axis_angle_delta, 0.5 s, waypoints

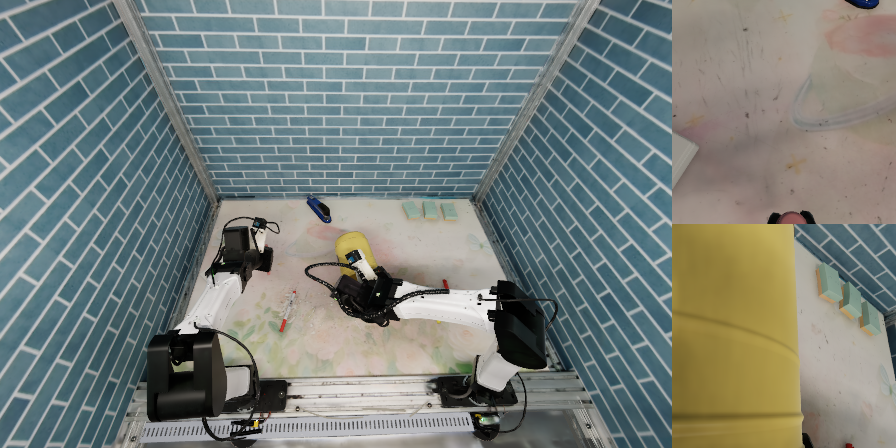R 288 -53 169, 85 -26 -46, 12 -75 65, 6. L 370 285 153, 71 -18 -68, -24 -97 0, 10. Camera -121 89 876, 64 -3 -77, -2 -100 1

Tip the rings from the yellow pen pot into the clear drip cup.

right position: -4.2 -0.7 4.6; rotation: -0.60 0.48 0.64 56.7; gripper: 0.0
left position: 0.0 0.0 0.0; gripper: 0.0
